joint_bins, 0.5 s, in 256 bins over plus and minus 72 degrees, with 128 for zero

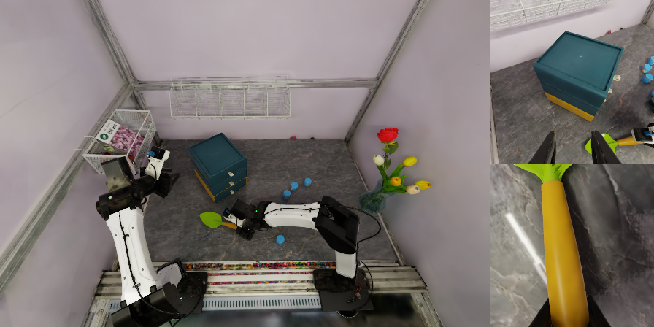R joints 63 112 72 -33 1 0, 195 64 24, 14 26 -96, 88 -48 0, 24. L joints 26 59 73 -57 45 34, 281 306 330, 75 -42 -51, -48 -88 1, 34. Camera -126 70 891, 62 -2 -78, -2 -100 1

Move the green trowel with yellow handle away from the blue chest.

138 143 142 130 130 136 30 128 128 128 128 128 128 97
